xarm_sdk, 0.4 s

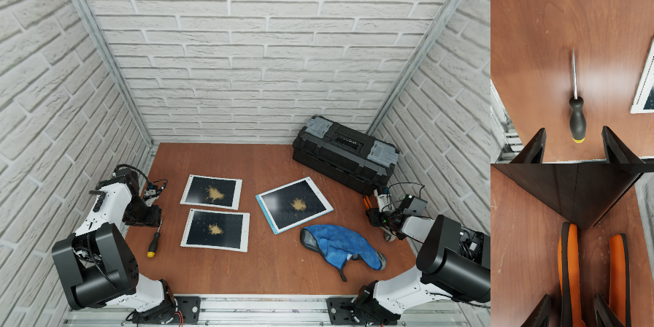R 332 -472 20, 63 -8 -77, 0 -100 10, 43. L 247 406 87, 0 -1 -100, -7 -100 1, 56. Camera -53 65 800, 64 0 -77, 1 -100 1
right.set_servo_cartesian([332.3, -471.5, 19.9, 172.7, -38.7, 4.8])
right.set_gripper_position(391)
left.set_servo_cartesian([246.6, 405.8, 87.4, 179.7, 0.2, -4.0])
left.set_gripper_position(506)

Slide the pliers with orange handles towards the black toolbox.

right.set_servo_cartesian([334.2, -470.5, 19.9, 172.8, -38.9, 4.4])
right.set_gripper_position(380)
left.set_gripper_position(498)
